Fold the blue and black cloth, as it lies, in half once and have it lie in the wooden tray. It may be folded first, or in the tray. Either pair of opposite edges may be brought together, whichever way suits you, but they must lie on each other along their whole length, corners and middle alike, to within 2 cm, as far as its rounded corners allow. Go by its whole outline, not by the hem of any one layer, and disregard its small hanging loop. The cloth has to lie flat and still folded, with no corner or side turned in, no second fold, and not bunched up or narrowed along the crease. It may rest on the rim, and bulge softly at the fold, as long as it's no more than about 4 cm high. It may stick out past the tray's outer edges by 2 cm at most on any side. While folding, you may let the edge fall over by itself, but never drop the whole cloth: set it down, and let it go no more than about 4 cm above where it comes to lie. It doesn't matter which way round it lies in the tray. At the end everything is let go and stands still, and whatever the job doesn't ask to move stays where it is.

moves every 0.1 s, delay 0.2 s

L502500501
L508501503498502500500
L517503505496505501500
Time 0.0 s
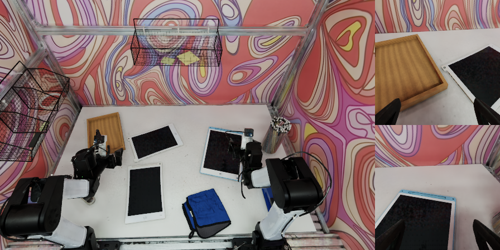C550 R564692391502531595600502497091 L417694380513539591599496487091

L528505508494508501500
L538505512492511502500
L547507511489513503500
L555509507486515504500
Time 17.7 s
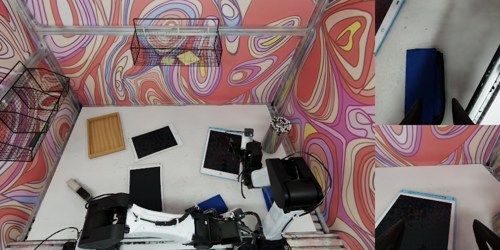C550 R564692391502531595600502497091 L527703306529583547542534416035

L493533504500498504500
L492532503500498505500
L492531503500498504500
L493531503500498504500
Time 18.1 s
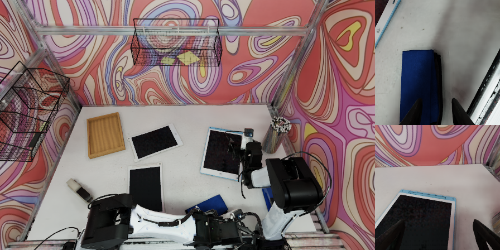C550 R564692391502531595600502497091 L528706306529583547542534416035

L492531503500498504500
L492529503500498504500
L492526503500499504500
L492524503500498504500
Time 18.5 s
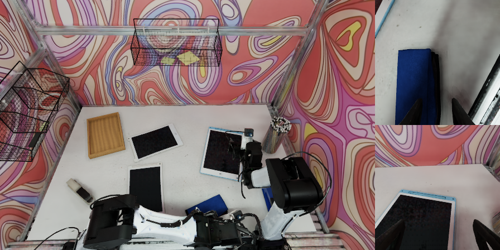C550 R564692391502531595600502497091 L528708306529583547542533416035

L492523503500499505500
L491523503500499505500
L491523503500499505500
L491520503500499505500
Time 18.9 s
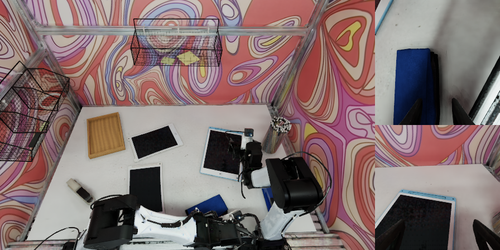C550 R564692391502531595600502497091 L528709306529583548542533416035

L495512502500499503500
L496509502
L495509501
L495509501
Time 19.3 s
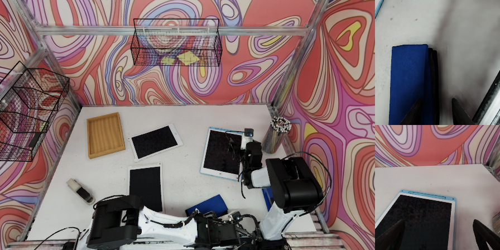C550 R564692391502531595600502497091 L528712307528583548542534416035

L495509501
L495509501500500503500
L494509500499500503500
L494509500499500503500
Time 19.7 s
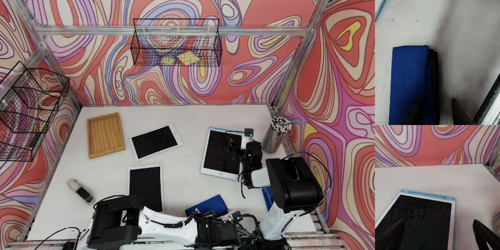C550 R564692391502531595600502497091 L528711307528583548543534416035

L494509500499500503500
L494509500499500503500
L494509499499500504500
L494509499499500504500
L494509499499500504464
L494508499499500504464
L496508495497501503485
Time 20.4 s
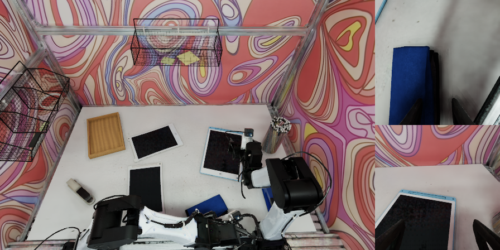C550 R564692391502531595600502497091 L528711308527582550544536418025

L495509493496502503491
L495508494497502503491
L494508494497502503491
L494502495497502503491
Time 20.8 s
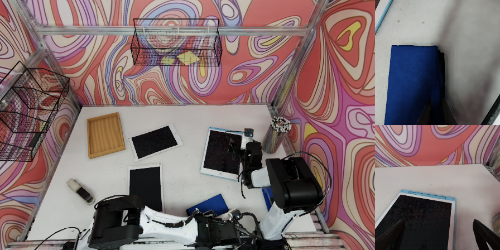C550 R564692391502531595600502497091 L528711309527581551544537418010

L493495496497502503491
L492478498497502504491
L493460501497502503491
L491443503497502503491
L492428504
L498425504500502496491
L505427503501502492491
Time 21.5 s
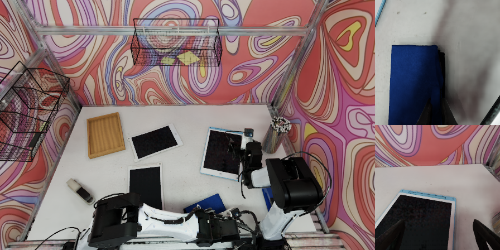C550 R564692391502531595600502497091 L524709310520585548541537417010

L506443500501502492491
L506455499501502493491
L507461499502502492491
L510461500502502491491
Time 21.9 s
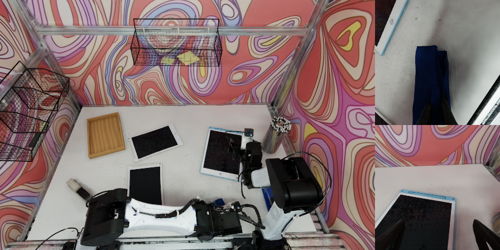C550 R564692391502531595600502497091 L523700311518586547541537416009

L512460501502502490491
L512460500502502490491
L511462500502501490491
L508469500502501491491
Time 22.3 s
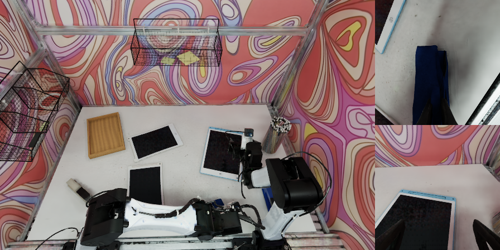C550 R564692391502531595600502497091 L522698310517587547540537416009

L505482500501501495491
L502495500
L502503500
L501504500
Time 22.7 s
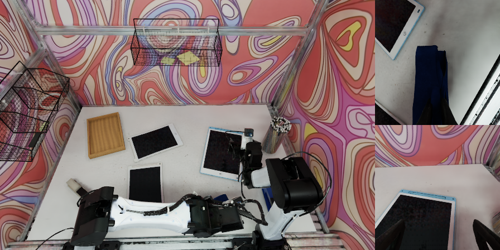C550 R564692391502531595600502497091 L525689311525584547542534416009

L501504500
L501504500
L501504500
L501504500
L501504500
L501503501
L500504501
L500503501
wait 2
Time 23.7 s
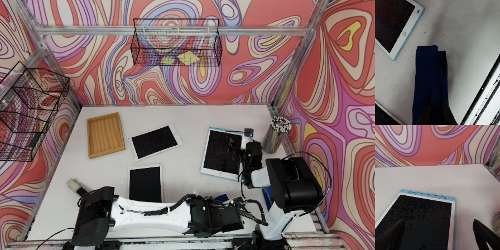C550 R564692391502531595600502497091 L525689311525584547542535416009

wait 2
L499501504501499500491
L497500515501496500491
L494500533500491500491
L488499555500485500491
L480496576500480500491
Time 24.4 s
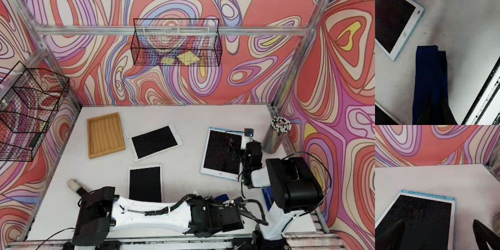C550 R564692391502531595600502497091 L525690313524584548544535417009

L469495588500477500491
L458495596500474501491
L445496601500472502491
L431497604499470502491
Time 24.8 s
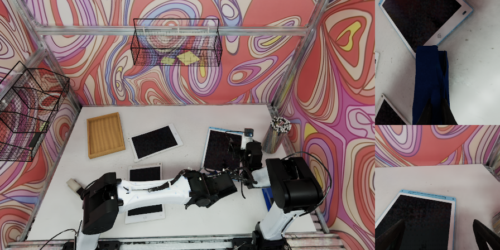C550 R564692391502531595600502497091 L517688342513584553564534431009

L415497604499468502491
L401497599499467502491
L389497591499467502491
L380497579498468502491
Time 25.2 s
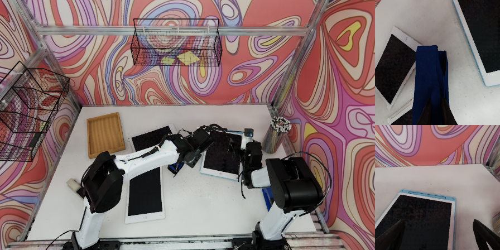C550 R564692391502531595600502497091 L492687379493583555585534460009

L375498566498469502491
L373498552498470501491
L374499537498471501491
L380499524497473501491
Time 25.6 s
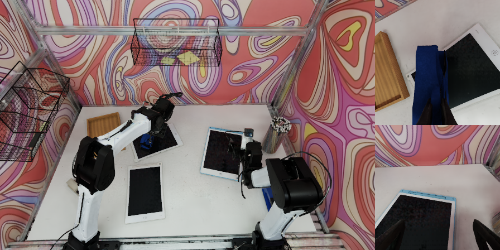C550 R564692391502531595600502497091 L450686405472583549594534496009

L390500513497476501491
L404500504497480500491
L421501497497484500491
L442501494497488500491
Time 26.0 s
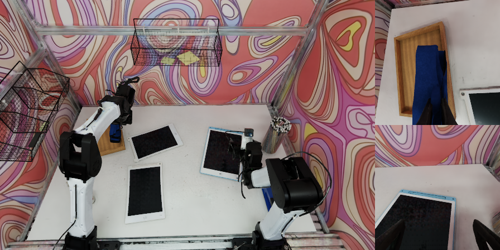C550 R564692391502531595600502497091 L410685413458583538590534525009

L465501495498493500491
L485501496498497500491
L497501497
L501501498
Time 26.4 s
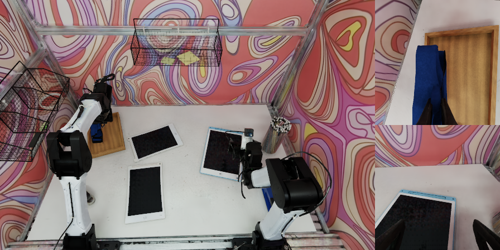C550 R564692391502531595600502497091 L393685412454583532587535536009

L501501498
L501501498
L501501498
L501501498
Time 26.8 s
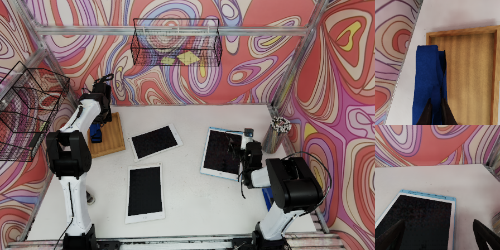C550 R564692391502531595600502497091 L393685412454583531587535536009

L501501498
hold
hold
hold
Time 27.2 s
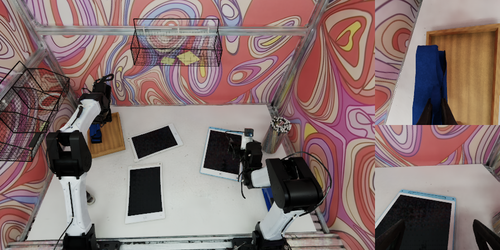C550 R564692391502531595600502497091 L393685412454583530587535535009

L501505501
L501509502
L501522505
L501534509501500500491
L505541510
L508542510
L513534511
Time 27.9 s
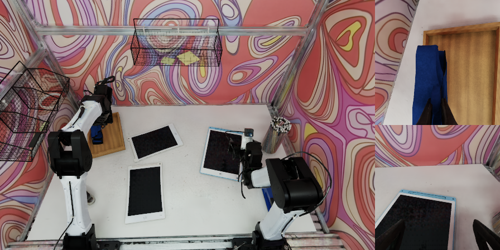C550 R564692391502531595600502497091 L394690413454583530587536535009

L515526511504499500491
L512517508504498500491
L509515506504498500491
L506515504503497500491
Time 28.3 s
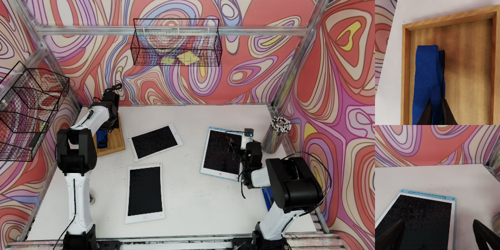C550 R564692391502531595600502497091 L398701415454584530587536533009

L505516503502497500491
L505516502
L505514502
L501511500
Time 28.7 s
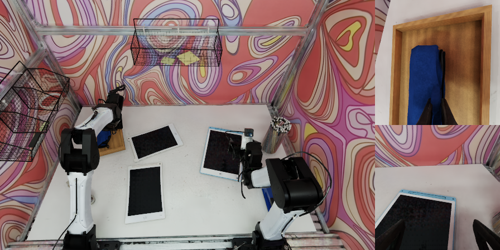C550 R564692391502531595600502497091 L402704417454583532587535534009

L501510500
L501510500
L502511501
L502510500
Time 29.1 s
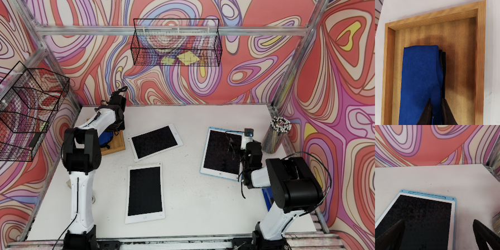C550 R564692391502531595600502497091 L403706418454583532587535534009

L501508500
L499504500
L498503500
L499503500
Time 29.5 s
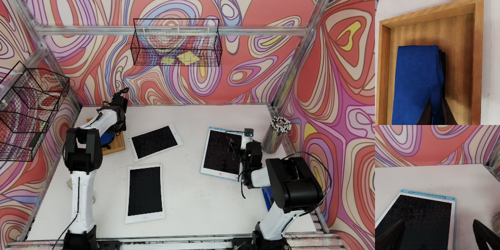C550 R564692391502531595600502497091 L404708418454583532587535534009

L499503500
L498504500
L499504500
L499503500
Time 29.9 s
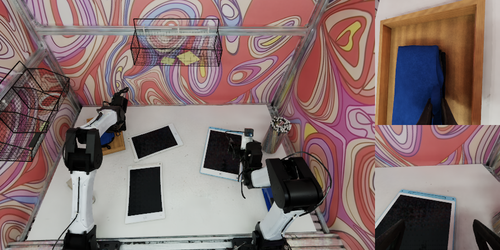C550 R564692391502531595600502497091 L404708418454583532587535535009

L499503499
L499502498
L499501498
L500501498
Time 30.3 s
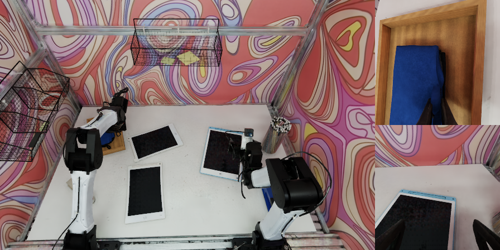C550 R564692391502531595600502497091 L403708418454583532587535536009

hold
hold
L501499499499500500521
L502498499499500500521
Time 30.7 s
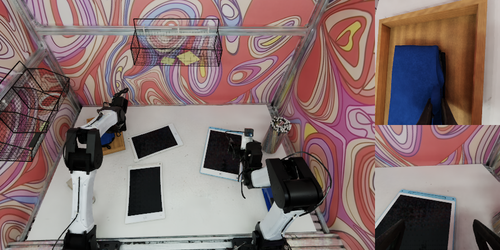C550 R564692391502531595600502497091 L403709418454582532587535536009

L503497500499500500517
L504495501
L505489503
L506484505
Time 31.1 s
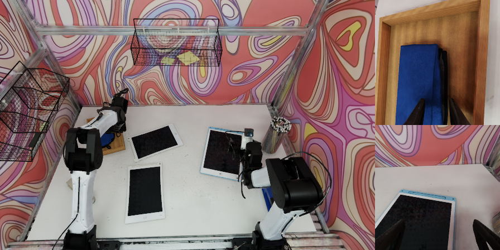C550 R564692391502531595600502497091 L403709417453583531586536536029

L507470505
L508459503502501499500
L508450495505501497500
L509444487507502494500
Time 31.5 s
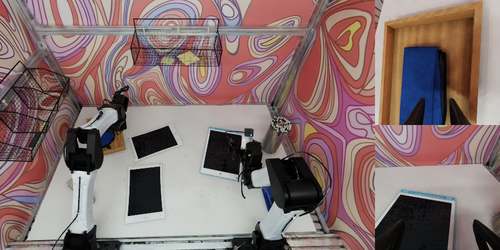C550 R564692391502531595600502497091 L405704418453583531586535536029

L508445485508501494500
L508445490510502493500
L508459497509501494500
L507476499505502495500
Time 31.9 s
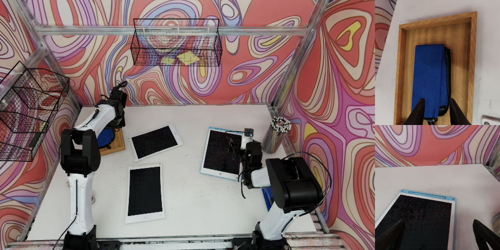C550 R564692391502531595600502497091 L406692415455582535587533537029

L507486501503502496500
L507487501503502496500
L506488501503502496500
L506488501503501496500
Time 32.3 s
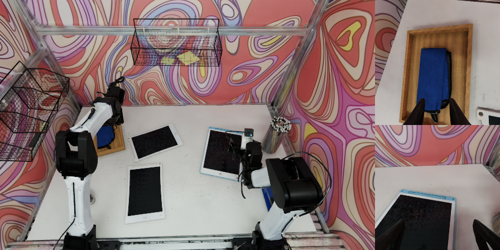C550 R564692391502531595600502497091 L406689414456582536587531537029

L505487500503501497500
L503487500503501498500
L502488500
L501492500
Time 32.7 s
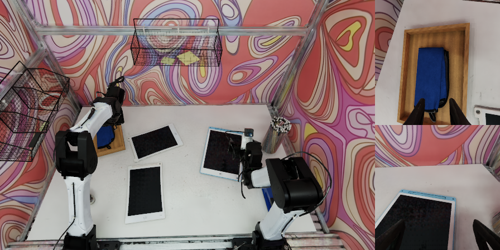C550 R564692391502531595600502497091 L407689414458583537589528537029

hold
L500504500
L500505500
L500504500
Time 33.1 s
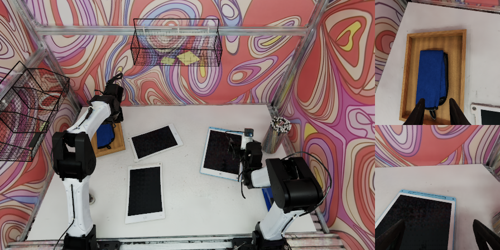C550 R564692391502531595600502497091 L408685414459582539589527537029

L500504501
L500504501
L500503501
L500503501
L499503501
L499503501
L499503501
L499503500
L500503501
L499503500
L499503500
L500503501
L500503501
L500502500
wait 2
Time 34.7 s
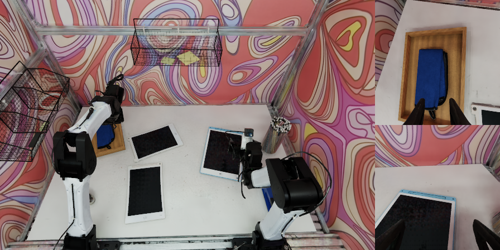C550 R564692391502531595600502497091 L408686414459583539589527537029

done
